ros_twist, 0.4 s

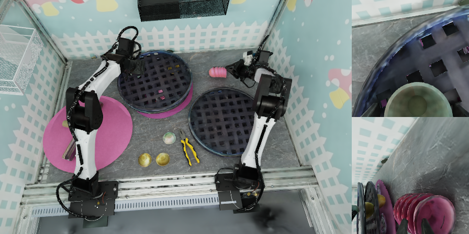R 556 -347 66, 64 59 -49, -14 -53 -83, 16. L 563 133 107, 58 -7 -81, -17 -98 -4, 78. Camera -139 -50 899, 46 -1 -89, -6 -100 -2

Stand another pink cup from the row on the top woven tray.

right_twist: {linear: {x: 0.010, y: 0.010, z: -0.010}, angular: {x: 0.00, y: 0.00, z: 0.01}}
right_gripper: {position: 0.009}
left_twist: {linear: {x: -0.026, y: -0.004, z: 0.041}, angular: {x: 0.02, y: 0.05, z: -0.04}}
left_gripper: {position: 0.079}
